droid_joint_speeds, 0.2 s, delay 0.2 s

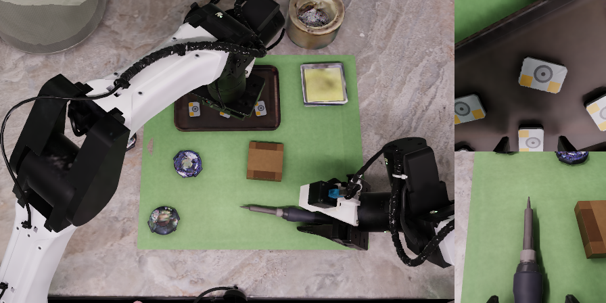R joints 19 84 14 13 -48 -49, 181 -110 25, 11 82 -57, 99 -12 1, 46. L joints -38 134 107 -60 0 -16, 361 10 25, 7 -4 -100, -40 -92 1, 37. Camera 0 5 859, 32 1 -95, 0 -100 -1

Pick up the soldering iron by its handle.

[0.01, 0.00, 0.00, 0.02, 0.01, 0.00, 0.51, 0.00, -0.01, -0.01, 0.01, 0.00, 0.00, 0.62]
